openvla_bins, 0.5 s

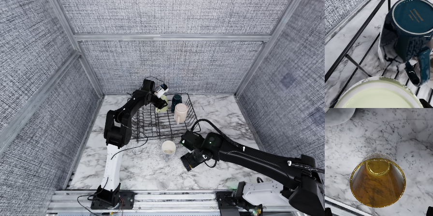R 154 260 657, -6 53 85, 87 -39 31, 95. L 2 -47 907, 58 10 81, 61 60 -51, 77. Camera 795, 0 -64 -77

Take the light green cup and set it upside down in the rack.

128 128 128 128 128 128 255 128 128 129 128 129 129 98
